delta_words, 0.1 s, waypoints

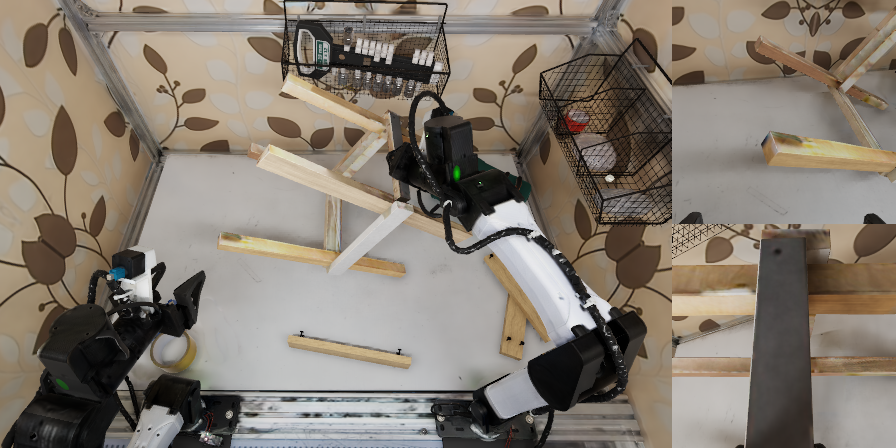R 121 552 519, -34 52 78, 84 54 1, 27. L -257 559 271, 26 28 92, 97 -7 -25, 67. Camera 873, 0 83 55, 100 0 0

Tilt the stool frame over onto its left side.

R left 36 down 16 near 1 cw 2 tipright 10 close 27 L down 1 tipaway 0 open 1
